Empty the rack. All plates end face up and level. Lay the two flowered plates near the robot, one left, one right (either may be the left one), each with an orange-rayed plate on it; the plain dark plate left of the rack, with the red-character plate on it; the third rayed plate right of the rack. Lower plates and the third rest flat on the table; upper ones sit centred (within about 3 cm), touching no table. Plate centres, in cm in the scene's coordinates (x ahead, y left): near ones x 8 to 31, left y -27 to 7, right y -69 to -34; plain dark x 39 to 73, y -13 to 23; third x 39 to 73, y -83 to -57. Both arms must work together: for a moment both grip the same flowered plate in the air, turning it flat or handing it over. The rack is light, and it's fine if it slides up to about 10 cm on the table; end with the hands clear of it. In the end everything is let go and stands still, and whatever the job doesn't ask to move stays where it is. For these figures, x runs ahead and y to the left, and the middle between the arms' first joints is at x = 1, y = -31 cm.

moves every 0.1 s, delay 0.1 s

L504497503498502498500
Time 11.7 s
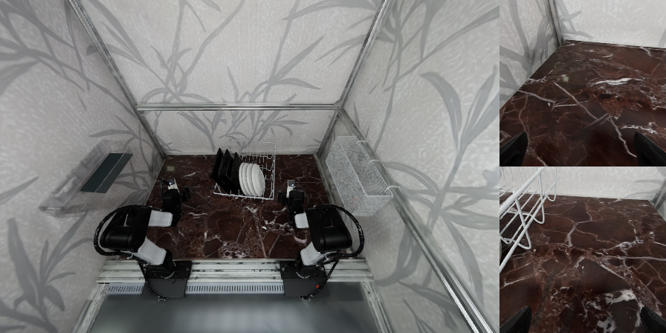C551 R555710382510542590599488494094 L393707379471533590596508528094

L509493507497504495500
L515486513495507492500
L520475520496510489500
L525471521494512487489
L528474518491513485489
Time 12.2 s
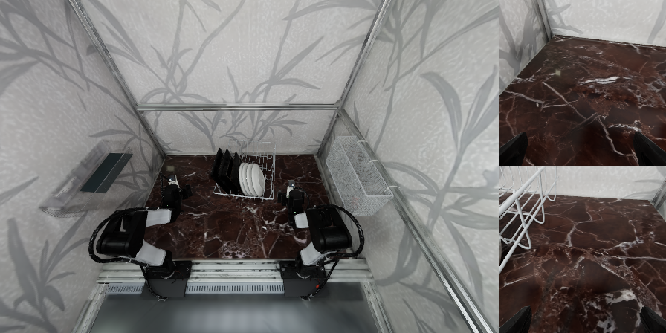C551 R555710382510542590599488494094 L397704383479539590598503522092

L531477514487514484484
L533477512486515483489
L535474510485516482483
L536472508484516481489
L536471506483516481483
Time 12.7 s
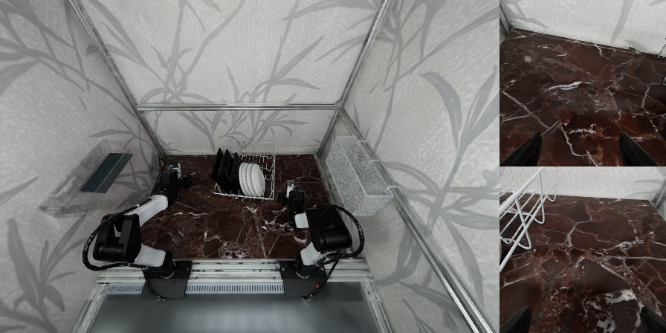C551 R555710382510542590599488494094 L409693390502552585599485506067

L536474504482517481489
L536479501480517481483
L536480499480517480489
L536477498480516480489
L537474497481516480494
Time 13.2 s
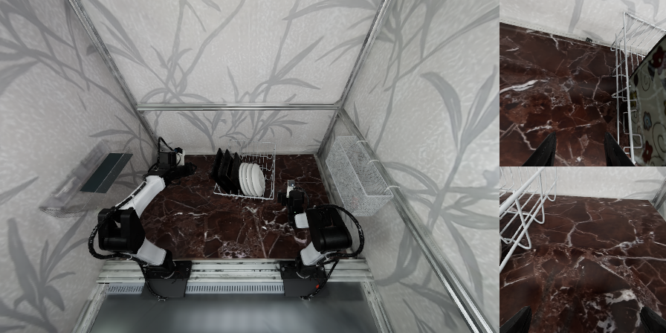C551 R555710382510542590599488494094 L423680395531562572593464491042

L538474497481516480500
L540475496481516479500
L538481494483515482500
L534488492485513485500
L530493491487511487500
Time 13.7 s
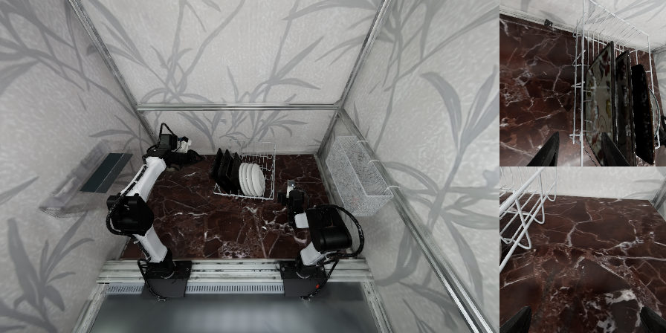C551 R555710382510542590599488494094 L435669399555563554581443486037

L526493492490509490500
L521495495493507492500
L518495496495505494500
L516496498496505495500
L515496499497504495500
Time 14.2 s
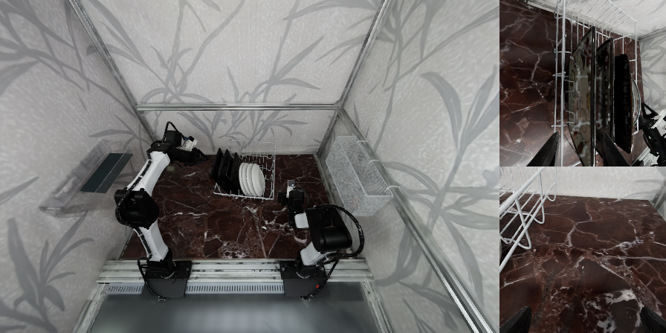C551 R555710382510542590599488494094 L442669398564563544574435486037

L514497500498504495500
L514497500498504495500
L512496500499504496500
L510495500499503497500
L508494499500503497500
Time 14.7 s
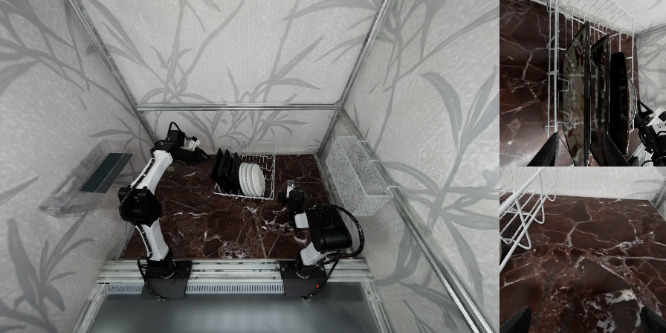C551 R555710382510542590599488494094 L445670399566563541572432487037

L506493499500503497500
L506493499500503497500
L506493499500502498500
L505495498
L503498498
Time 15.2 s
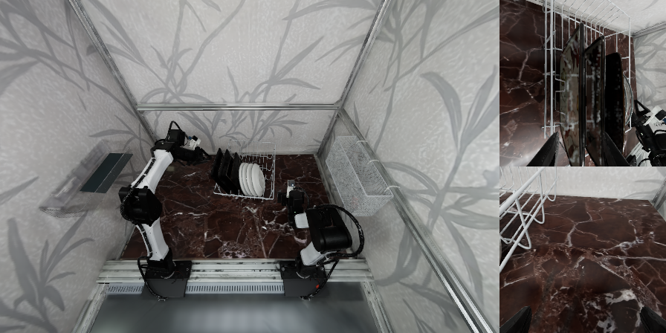C551 R555710382510542590599488494094 L446668399568562540571431486037

L502499498
hold
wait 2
L505507504
L511513506500500499500
L518522511
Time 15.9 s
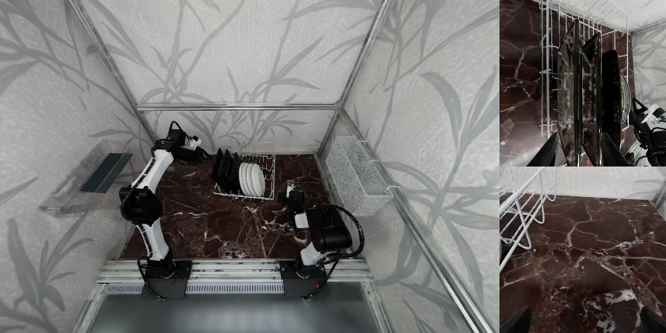C551 R555710382510542590599488494094 L447668399569561539570430485037

L522529515499499499500
L522532516
L519531517
L510521514501497501500
L501513512502496502500
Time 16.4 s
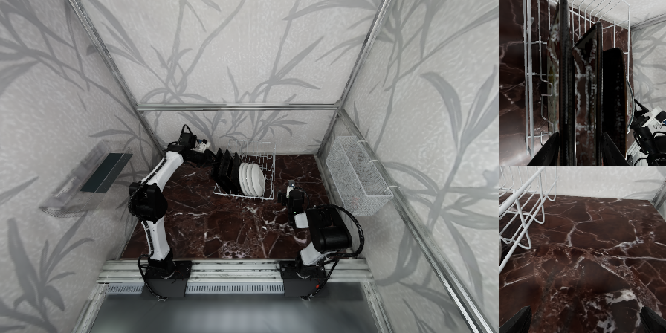C551 R555710382510542590599488494094 L457677401571561535568428486037

L496508509502496502500
L495507507502496503500
L495507505502497503500
L495508505501497503500
L496506503501498502463
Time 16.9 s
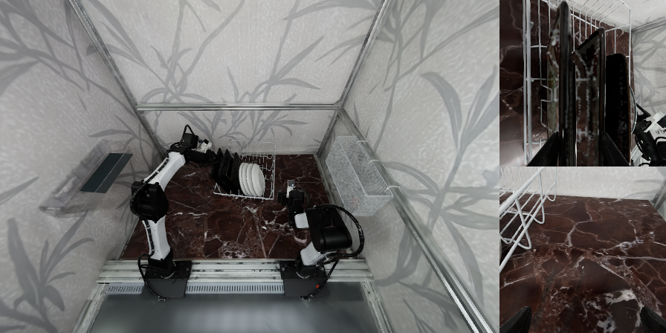C551 R555710382510542590599488494094 L458678403570560537569429486037

L497502503501498501464
L498501501501499501485
L499499501501499500495
L500499501501499500495
L500499501501499500495
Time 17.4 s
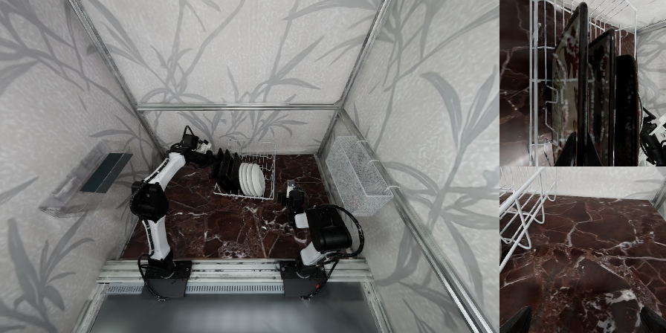C551 R555710382510542590599488494094 L457679404569561538570430486007

L497491501501499497495
L495483502501500495494
L492473502502500492494
L490462501502500490494
L488451501502501489494
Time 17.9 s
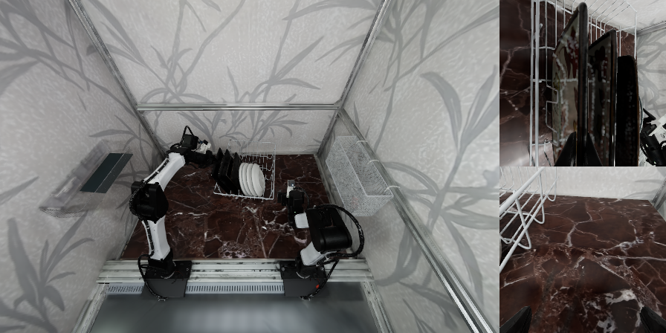C551 R555710382510542590599488494094 L456679404569561539570429488007

L489440500504502488494
L490435501506503488494
L492434501507503487494
L496444499507504489494
L500454498507505490494
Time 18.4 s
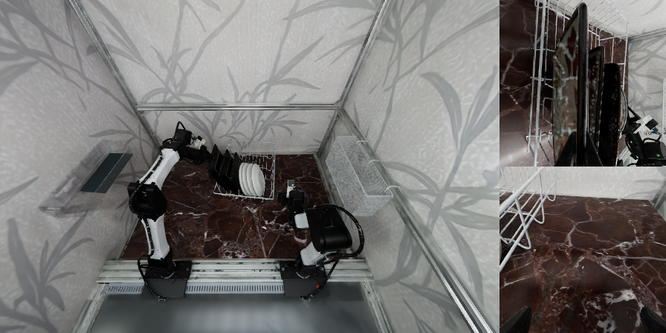C551 R555710382510542590599488494094 L451671405571559539566426493007

L503462496507506491494
L504464497507506491494
L504462498508505491494
L504461499509505491494
L505462499509505491495
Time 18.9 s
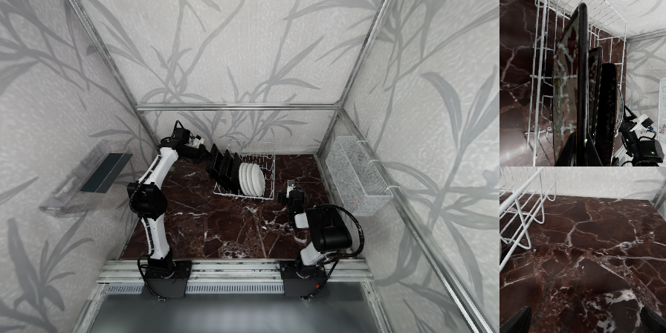C551 R555710382510542590599488494094 L450669404571559538565425494007

L506466498508505492495
L508474496506506493495
L510481494504506494495
L510487494503505496495
L507491495502503497495
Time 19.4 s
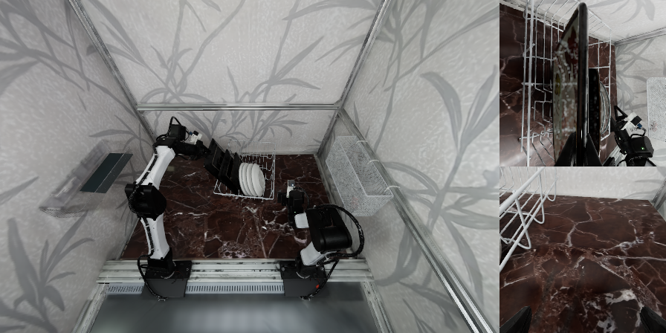C551 R555710382510542590599488494094 L450662405575553540561422489007

L505494497
L503495498
L502495498
L502495498
L502495498
L501496498
L501498499
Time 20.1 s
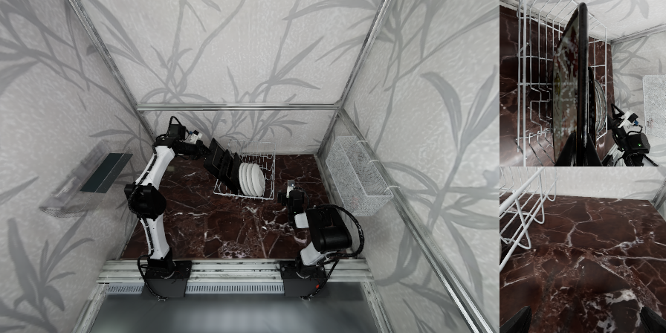C551 R555710382510542590599488495094 L451661405576551540560421487007

hold
L501502500
L501503500
L501503500
L501502500
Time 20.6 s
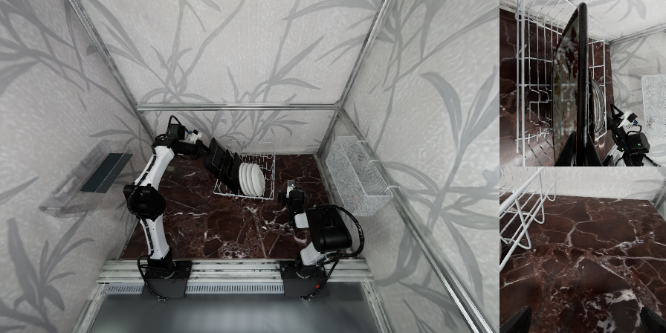C551 R555710382510542590599488495094 L451660405576550540560421486007

L501502500
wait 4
L496493500
L490485500
L482472502504498500495
L475464504508496499495
L469470502509494501495
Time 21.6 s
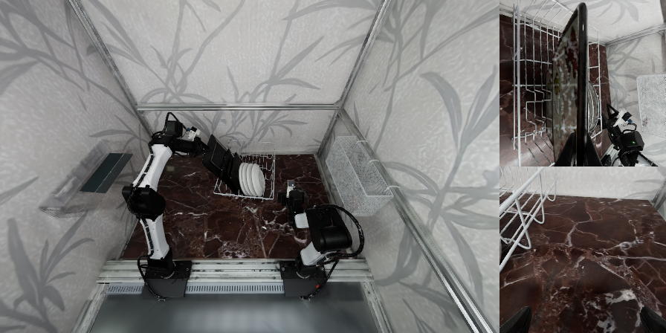C551 R555710382510542590599488495094 L450653404577548542559421484007

L467471498510493503495
L466465488512493508495
L466462480513494512495
L466470471513494518495
L465482468512494524495
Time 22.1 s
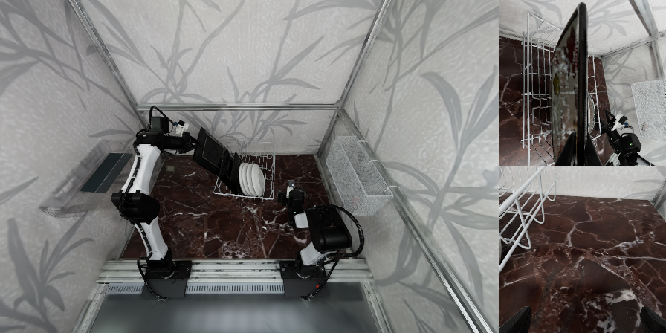C551 R555710382510542590599488495094 L441641401574544551561424477007

L467500467510494529495
L467516469508493533495
L469532474505492535495
L472539477505492537495
L477540479506494538495
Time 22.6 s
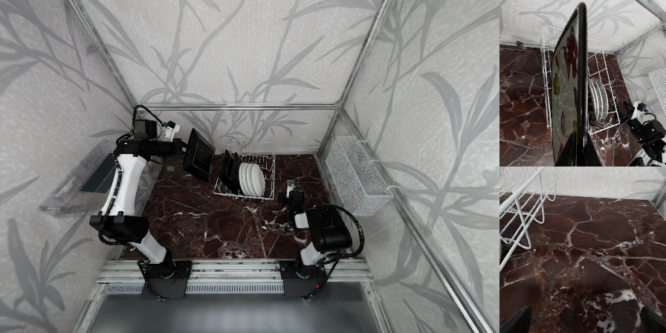C551 R555710382510542590599488495094 L435636384563553558576444468007

L478538479508495539495
L477534482510495539495
L475531485513494540495
L473520501512493532495
L472520504513492532495
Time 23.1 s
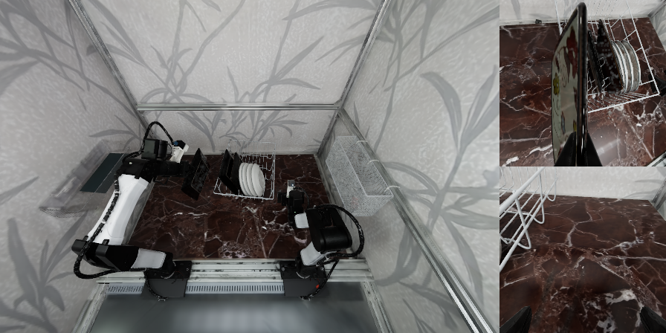C551 R555710382510542590599488495094 L437651365547569556588471462007

L473522504514492534495
L472521507513491531495
L474521501512492532495
L473519501515492533495
L471515506514491531495
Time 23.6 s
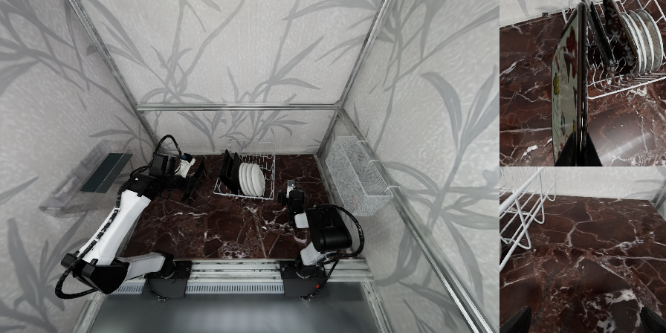C551 R555710382510542590599488495094 L437660357535573559590492456007

L471517503515491532495
L471518503516491534495
L470516506516489532495
L470516503516490533495
L470515504519489535495
